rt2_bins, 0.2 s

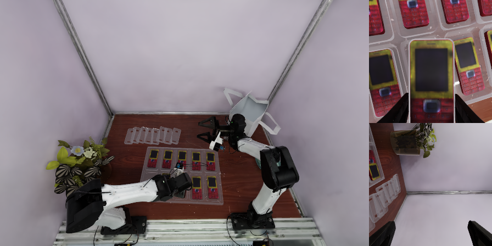R 365 -62 264, 2 100 -1, 2 1 100, 94. L 153 49 78, 40 -25 -88, -31 -94 13, 56. Camera -127 56 903, 65 -5 -76, -4 -100 3

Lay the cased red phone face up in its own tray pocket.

0 128 128 128 128 128 128 1 127 127 122 130 128 135 213
